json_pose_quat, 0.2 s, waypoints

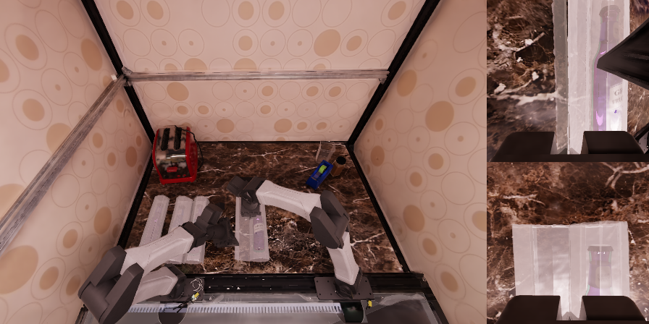R 253 32 50, 27 1 -96, -3 -100 -2, 0. L 147 86 39, 24 -62 -75, -1 -77 63, 3. Camera -125 62 876, 64 -1 -77, -1 -100 0
{"right": {"position": [0.253, 0.032, 0.050], "rotation": [0.006, -0.991, 0.017, -0.136], "gripper": 0.000}, "left": {"position": [0.147, 0.086, 0.039], "rotation": [0.335, 0.935, 0.036, 0.114], "gripper": 0.003}}

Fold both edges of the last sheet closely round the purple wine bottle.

{"right": {"position": [0.251, 0.038, 0.057], "rotation": [-0.011, -0.992, 0.015, -0.123], "gripper": 0.001}, "left": {"rotation": [0.334, 0.935, 0.036, 0.115], "gripper": 0.000}}
